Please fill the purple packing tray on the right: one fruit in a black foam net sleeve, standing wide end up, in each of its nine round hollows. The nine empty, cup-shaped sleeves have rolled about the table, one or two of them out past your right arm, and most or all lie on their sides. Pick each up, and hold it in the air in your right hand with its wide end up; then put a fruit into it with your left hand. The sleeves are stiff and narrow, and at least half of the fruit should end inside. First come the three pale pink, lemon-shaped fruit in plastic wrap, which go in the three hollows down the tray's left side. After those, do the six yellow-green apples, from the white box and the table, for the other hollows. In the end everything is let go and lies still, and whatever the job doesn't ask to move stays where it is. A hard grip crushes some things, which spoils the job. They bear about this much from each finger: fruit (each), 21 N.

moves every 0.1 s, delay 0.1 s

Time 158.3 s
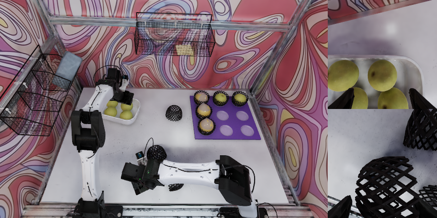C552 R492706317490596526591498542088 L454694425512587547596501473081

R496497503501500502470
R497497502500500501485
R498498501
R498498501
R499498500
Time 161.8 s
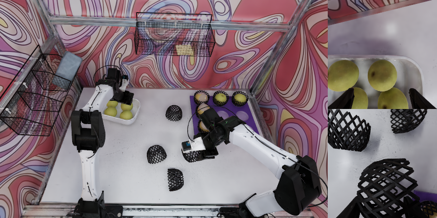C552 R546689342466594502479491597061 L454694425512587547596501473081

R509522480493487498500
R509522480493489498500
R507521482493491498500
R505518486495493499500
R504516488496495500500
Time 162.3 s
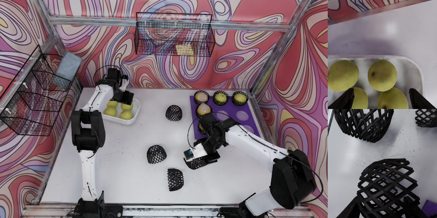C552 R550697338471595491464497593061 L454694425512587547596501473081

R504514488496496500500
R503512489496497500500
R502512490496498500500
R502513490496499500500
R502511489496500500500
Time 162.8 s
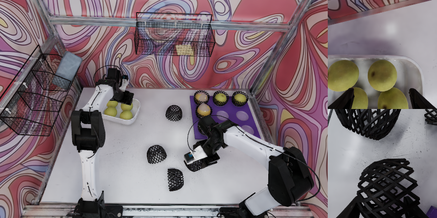C552 R550702337473596489459499591061 L454694425512587547596501473081

R502509489496500500500
R502508490497500500500
R502507490497500500500
R502506489496500500500
R502505489496500500500
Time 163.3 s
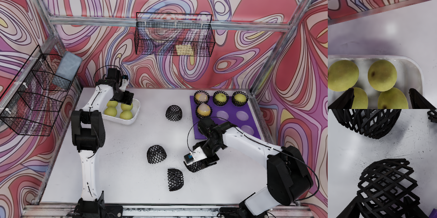C552 R550704337472596489459498591061 L454694425512587547596501473081

R502505489496500500500
R502505489496500500528
R503505489496500500528
R502503490496500500515
R500500493
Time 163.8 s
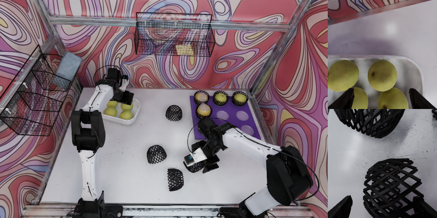C552 R551705336473596488459500591088 L454694425512587547596501473081

R499499495
R500499496
R500499497
R500499498
hold
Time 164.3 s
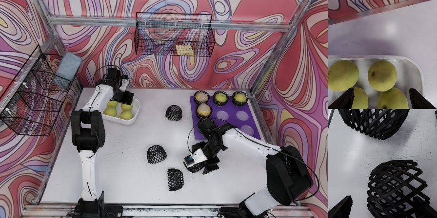C552 R551705335473595486459501591088 L454694425512587547596501473081

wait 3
R502495500
R504490500
R510476495497500498500
R515461493494500496500
R509454502495498497500
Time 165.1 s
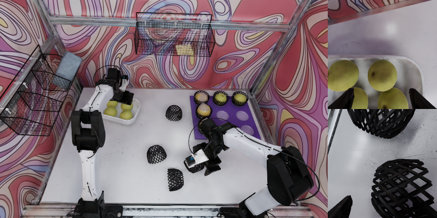C552 R553703333474595482460506591088 L454694425512587547596501473081

R503457509496497498500
R504473507495495498500
R507489503493495497500
R508499498490508495500
R505499497490521493500
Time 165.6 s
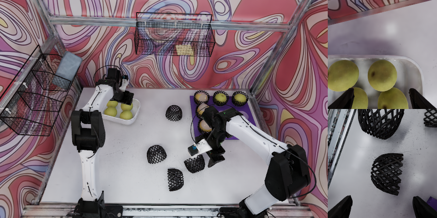C552 R554690337476595478459510590088 L454694425512587547596501473081

R501497500488541489500
R500497502485557485500
R499497503484568483500
R499497504483573482500
R498498504482575481500
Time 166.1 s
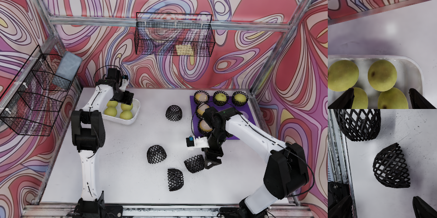C552 R555690335477594475504526596088 L454694425512587547596501473081

R498498504482576481500
R498498504485565484500
R498498505488554486500
R500496504490534489507
R501494503490519491507
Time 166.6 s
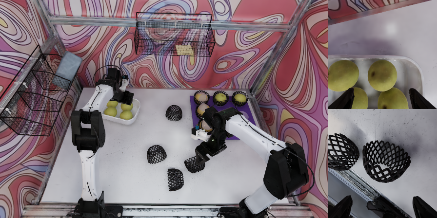C552 R554690335477594474580533551089 L454694425512587547596501473081

R499497504491508493500
R497501504491501494500
R498502503494500495500
R499503503497500497500
R498504501
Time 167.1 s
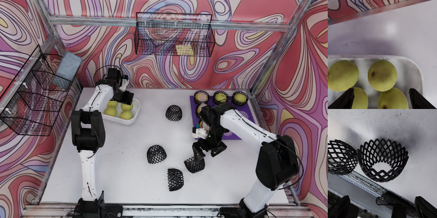C552 R554691336482592466587532539094 L454694425512587547596501473081

R498505502
R498505502
R498505502
R498505502
R498504503
R498504503
R499504503
R499504502
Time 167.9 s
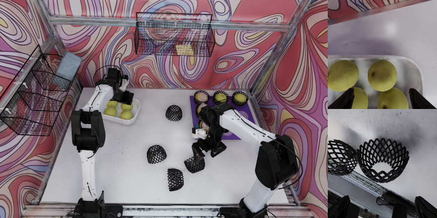C552 R554691336482592465587532538094 L454694425512587547596501473081

R500503502
R500502501
hold
hold
hold
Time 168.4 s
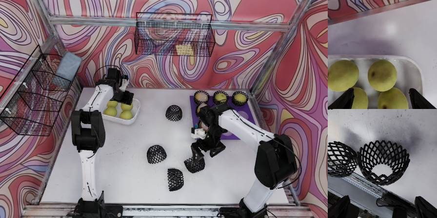C552 R553692337482592466587531539094 L454694425512587547596501473081

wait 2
R500503501501501500500 L501504500
R497505503504502502500 L503507501
R492512505508505504500 L504516505501500500500
R488516508512507506500 L504525508502500500500
R486518507512506506500 L504537507
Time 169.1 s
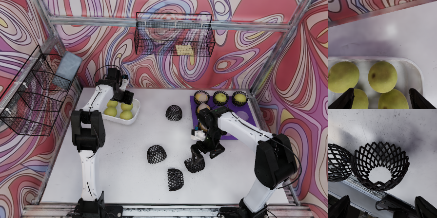C552 R553696336482593467588530537094 L454694426512587549596501473081

R484517507511505506500 L504544504498500500500
R484518508508504505500 L504541503
R484518507506503504500 L503535503
R486517507504502504500 L503525502
R490519506502502501500 L503518503
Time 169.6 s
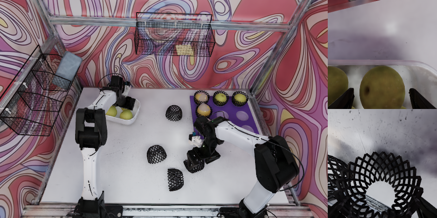C552 R549705334478594473589530535094 L455708427512588547596501473081

R492516505 L502512502
R493511506 L502509501
R494505506502501502500 L502509498
R496501505502500502500 L502509497
R497500503 L502510497
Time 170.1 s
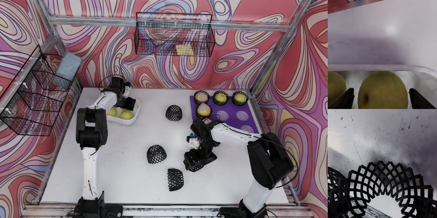C552 R547711335479594473589530534094 L455709428513587549596501473081

R498500502 L502510496
R498500502 L501509497
R498500502 L501506498
R498500501501500501487 L500502500499500500495
R499499501500500501486 L499500500499500500495
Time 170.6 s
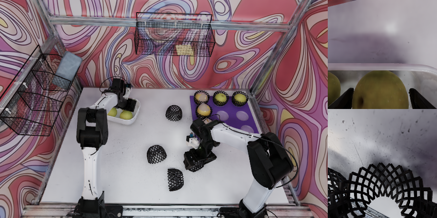C552 R547711336478594474589530534092 L456712427513587547596501473080

R499499500500500501492 L499499500499500500494
R499499500500500501493 L499498500500500500494
R499499500500500501493 L500498500499500500495
hold
hold
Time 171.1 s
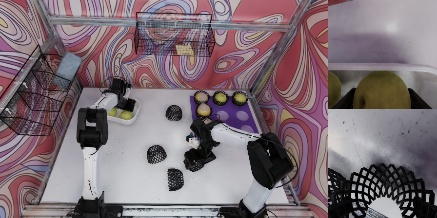C552 R547711336478594474589530534089 L456712428512587547596501473072

hold
R502495500 L498495500
R505491500500501500490 L496492500500499499500
R507483503502500501490 L495483497499499499500
R507476506505498503490 L496475494499500499500
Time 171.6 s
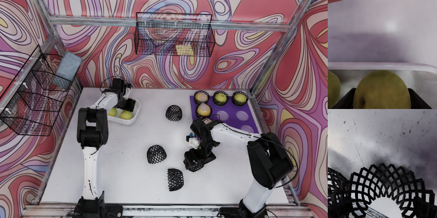C552 R547711336478594474589531534089 L456712427512588545596501473072

R505471513510496507490 L495461494499500500500
R502468518514493510490 L493447495
R500473517513493510490 L493447496
R496477522515492511490 L497442498505502499500
R492479528517492513490 L501435501509504498500
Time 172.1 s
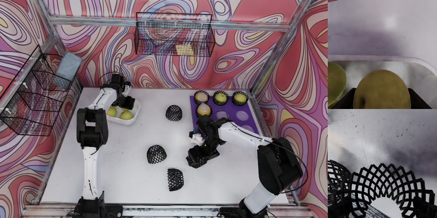C552 R549705338472594480585534540089 L456706425512591540596499473072

R491481529518493512490 L503433503511505497500
R491478531521491515490 L513430499513510495500
R491476532523490517490 L523430494515514492500
R492475532525489518490 L532435488516519490500
R492476531525488519490 L538442484517522489500
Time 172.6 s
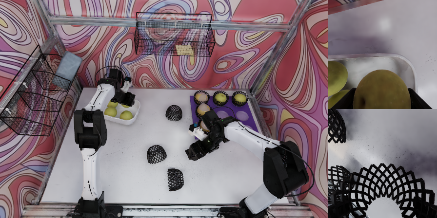C552 R548701347459591494576537553089 L459695422521589540594493466072

R491476531526487519490 L542451481516524488500
R490475532527486520490 L545455482516525488500
R490473532528486520490 L545456483517526487500
R489471532529486520490 L544453483519525487500
R489469532529486520490 L543451482520525487500
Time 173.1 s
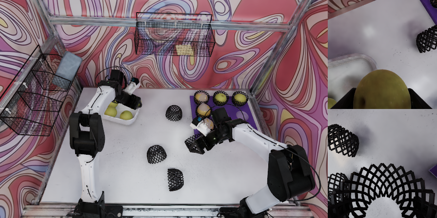C552 R547697356441580509561537570089 L473688413543583537581483443072

R490468532529486520490 L543449482520525486500
R490467531529487520490 L544448482520526486500
R491470530529487520490 L544450481520526485500
R492475528527487518490 L543453478519525485500
R493479527525487517490 L543453476518525485500
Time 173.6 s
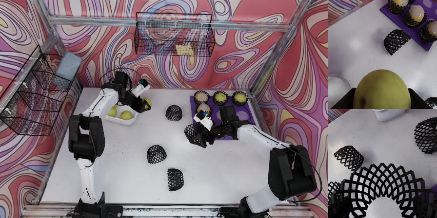C552 R545689366423561521544527586089 L488682405563572530560479423072

R494482524522489515490 L543452475518526485500
R495482521520490514490 L543451475519526484500
R495482517518491512490 L542451473519526484500
R496485515516492510490 L542451472518526483500
R497486513513494509490 L541451473518525483500
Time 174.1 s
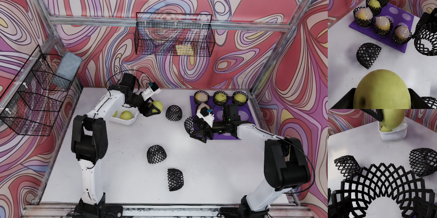C552 R544687373413545522532517593089 L501677398577561517537479409072

R498487512512495508490 L540452474517524484500
R499487511511496507490 L537454476516523484500
R499488510510496506490 L533458478515521485500
R499489509509497505490 L527466481512519486500
R499491508508497504490 L518476486508514489500
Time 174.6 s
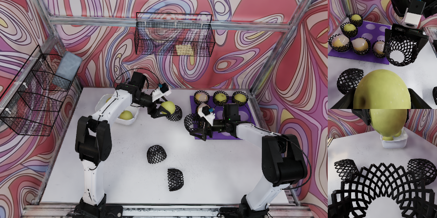C552 R543685376409535521526510596089 L517667389588548501508489401072

R499490508508498504490 L515480488507512491500
R500491508507498503490 L513481488506510491500
R501491508507498503490 L514478489507510491500
R501492508506498503490 L514478489507510491500
R501492508506499503490 L512478490506509491500
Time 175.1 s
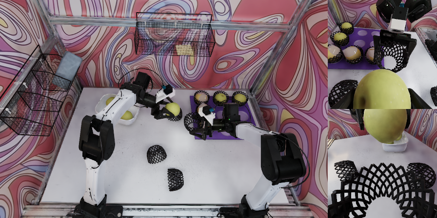C552 R543684376407532520524508597089 L521666385590544494497492400072

R500491508506499503490 L509480491505508492500
R500491507506499502490 L509480491505508492500
R501492506505499502490 L510480491506508492500
R501493506504500501490 L509480491505507492500
R501493506504500501490 L507481492505506492500
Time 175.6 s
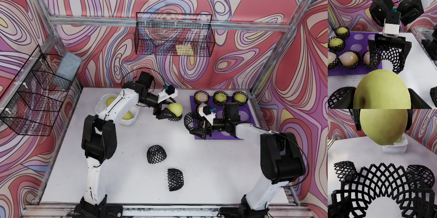C552 R543684377407530520523506597089 L524664384590542489491494401072

R501494506503500501490 L505481494504505493500
R500495505 L504482496504504493500
R500496504 L504482496504504493500
R500497502 L504483496504504493500
R500498501 L503484497504504494500
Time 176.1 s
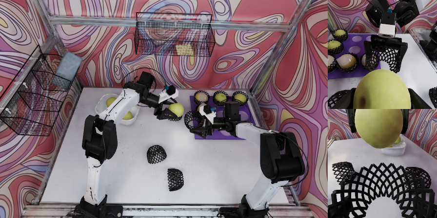C552 R543682378406528521523503597089 L525663383591540488489494401072

L502486498504503496500
L502490499503502497500
L500497498
L500501498
L499502499
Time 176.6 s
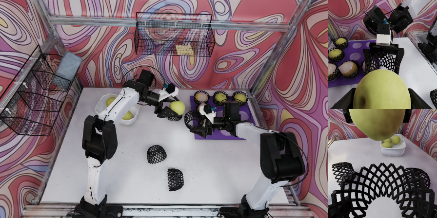C552 R543682378406528521523503597089 L526659382592536486486499401072

L499502499
L499502499
L499502499
L499502499
L499502499
L499502499
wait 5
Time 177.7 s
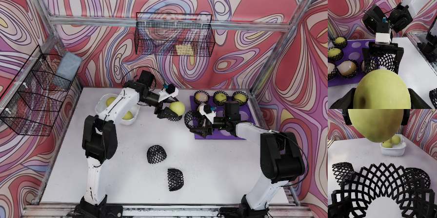C552 R543682378406528521523503597089 L526660382592536486485498401072

hold
R499496502503500504490 L506498500501499500500
R499492505505500507490 L512498500
R499497501501500509490 L525496500503499500500
R500506495494499510490 L536492501505498500500
R499509493493499507490 L540494501505498500500
R499507495495499504490 L541497502504497500500
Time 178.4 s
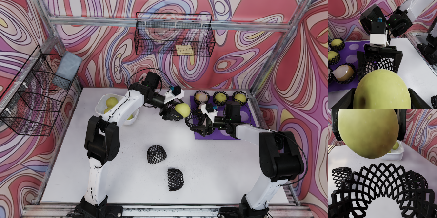C552 R543680380405522522523503597089 L532661380592536484484498401072

R499502496 L536506505503496500500
R499502496 L532515508502496501500
R500503496 L523526510500495502500
R500504496 L517535510498495503500
R499504496 L511535510498496503500
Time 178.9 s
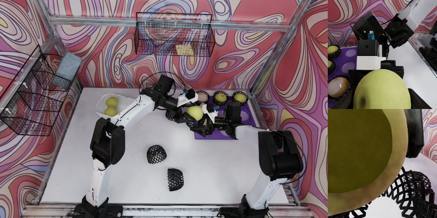C552 R544681379404519521523508597089 L546661376592536484483500401072

R499504497 L508529511500496502500
L505518512501497501500
L504514511501497501500
L504512510501497501500
L504512510501497501500
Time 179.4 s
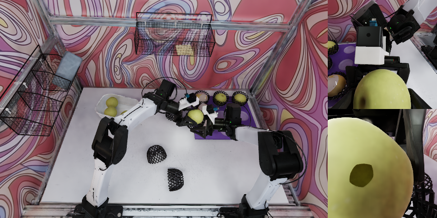C552 R544682379404519521523508597089 L547667376592537485484498401072

L503512509
L503512509
L503511507500498502508
L502508505500499501508
L501503503500499501506
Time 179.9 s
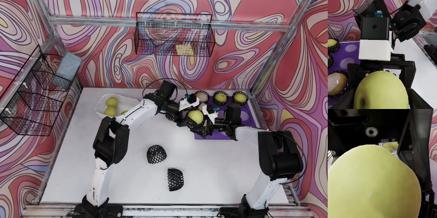C552 R544682379404519521523508597089 L548669378592538486486499401077

R500498500 L501501502
R500495500
R500495500
R500495500 L496499502
R500495500 L491496503
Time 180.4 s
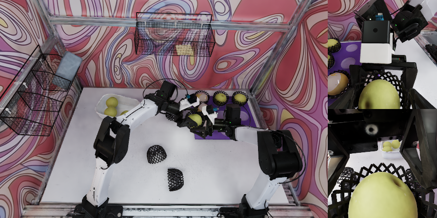C552 R544683379404520521523510597089 L548670379592538487486499401080

R500495500 L482492504500498500500
R500495500 L476489504500498501500
R503496501500501499490 L464486506500495501500
R507497501498502498490 L456482504501494501500
R516498502494506494490 L452478501502492501500
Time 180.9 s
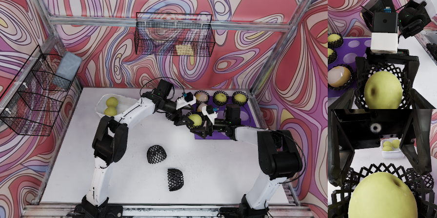C552 R544684378404520521523511597089 L543671381591540489490496401080

R524497503491509491490 L452475500503491501500
R535491510493514486490 L458477499504492502500
R541489514495516483490 L464482499503493502500
R541487517500516483490 L471488498502494502500
R539486519503515484490 L474492496501495502500
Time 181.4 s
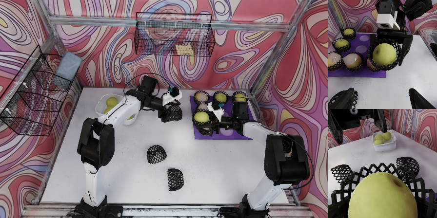C552 R554680381410532531537516591089 L528665384591542500501497400080

R530490515503512486490 L479492496502496502500
R531492515502512488490 L481490496502497501500
R534493515502513490490 L483488496503497501500
R539492522507515493490 L482488495503498501500
R541491528512516495490 L482488495503498501500
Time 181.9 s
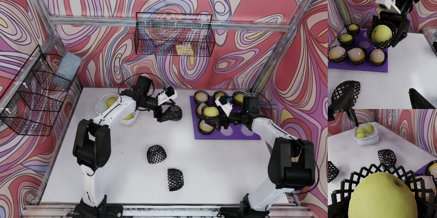C552 R566678387421543544553511584089 L523666385590544504506496400080

R529489525513512496490 L485489494
R528492526515513499490 L485490494502498500500
R530497527516514501490 L485490494502498500500
R535502528516516503490 L484489495502497500500
R539504530515518504490 L483488496503497500500
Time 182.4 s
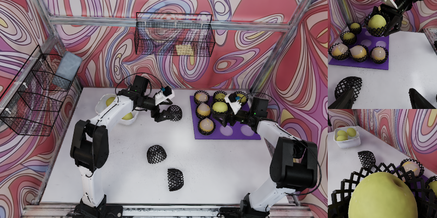C552 R578677395430537561566499575089 L520665385589545506508496400080

R541509531514518505490 L486488495503498500500
R540511529513518506490 L489489495
R540511528512518506490 L492490494
R540509527512519506490 L492490494
R539512526510520506490 L492490494
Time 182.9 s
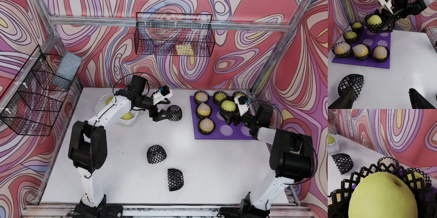C552 R592684404442525577579498561089 L518665385589545508510497401080

R539517525507520506490 L492490494
R529512518506516504490 L493491495
R523514519503518503490 L496494497
R518515522502521502490 L498499498
R507520524499523502490 L500503499
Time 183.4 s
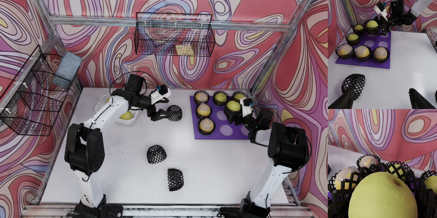C552 R602691410455520587589503545089 L516661384589544510511500401080

R494524524496523501504 L500504499
R494514518498518500490 L500502500
R498512515499516499493
R505514513499516499493
R506518513499516499493
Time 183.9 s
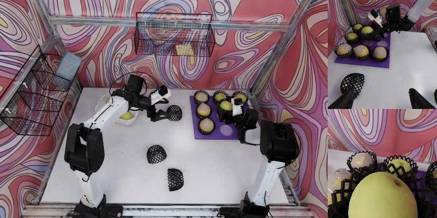C552 R595698415467525591594507533089 L516662384589545509510499401080

R507513511500513499490
R504508510502509499490
R506504510504508499490
R508504510505507499490
R506504510505507498490
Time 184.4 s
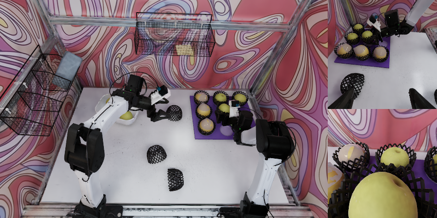C552 R595707417477531592597509521089 L516662384589545509510499401080

R504501510506506498490
R504498510507505498490
R505497510507505498490
R506496509507505498504
R506494509507504498490
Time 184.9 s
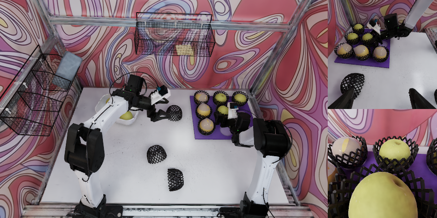C552 R595711417479533592598509519089 L515662384589545509511499401080

R505492509507504498493
R505492509507504498493
R505492508507504498493
R505492508506504499490
R504493507505503499490
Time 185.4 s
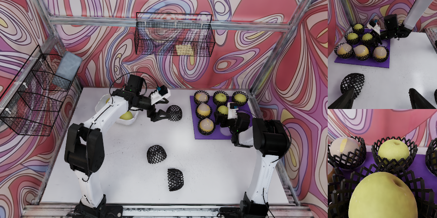C552 R596711418480531593598508519089 L515662384589545509511499401080

R503493505504502499490
R502494503503502499490
R501497501
hold
hold
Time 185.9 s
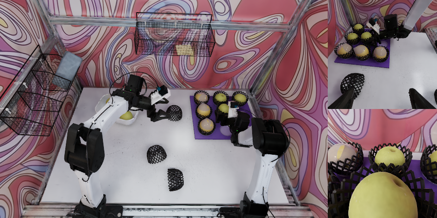C552 R597709419483527595598506516089 L515662384589545509511499401080

R500502499
R500502499
R500502499
R500502499
R500502499
R500502499
R500502499
R500502499499500500504
hold
R500502499499500500490
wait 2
